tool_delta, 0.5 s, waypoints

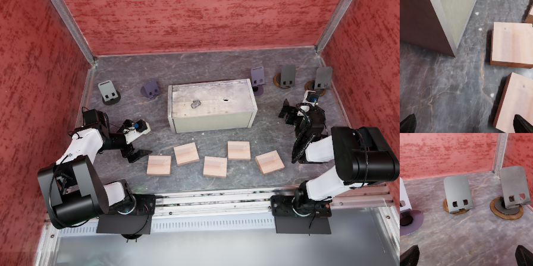R 376 735 502, 17 23 96, 98 1 -18, 95. L -216 764 361, 65 68 34, 39 9 -92, 95. Camera 845, -1 89 46, 100 1 0

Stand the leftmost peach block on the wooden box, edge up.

L502568495463494525500
